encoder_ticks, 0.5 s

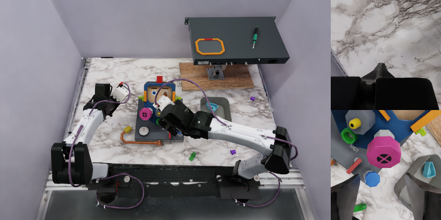R joints 65 85 73 -39 30 2, 224 -16 190, 67 27 -69, 65 -67 37, 75. L joints -3 76 50 -25 1 38, 333 313 112, 63 -3 -78, -52 -76 -39, 0. Camera -164 42 956, 49 -1 -87, -1 -100 1
2787,3014,2875,1601,2394,2067,75,2013,2910,2612,1769,2059,2482,0

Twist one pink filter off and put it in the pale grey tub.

2779,2999,2858,1620,2378,2058,76,2013,2910,2612,1769,2059,2482,0
